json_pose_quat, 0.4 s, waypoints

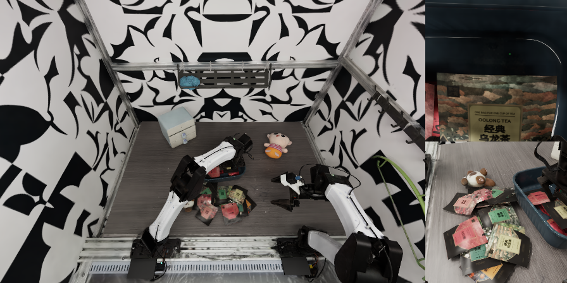R 176 -183 185, 19 90 -40, 98 -21 0, 88. L 373 -25 62, 24 3 -97, 17 -99 1, 76. Camera -124 71 883, 63 -1 -78, -1 -100 0
{"right": {"position": [0.176, -0.183, 0.185], "rotation": [0.344, -0.652, -0.524, -0.425], "gripper": 0.088}, "left": {"position": [0.373, -0.025, 0.062], "rotation": [0.003, -0.989, -0.084, -0.122], "gripper": 0.076}}

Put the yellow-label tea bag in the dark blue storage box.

{"right": {"rotation": [0.345, -0.652, -0.524, -0.426]}, "left": {"position": [0.374, -0.029, 0.058], "rotation": [-0.004, -0.990, -0.078, -0.120]}}
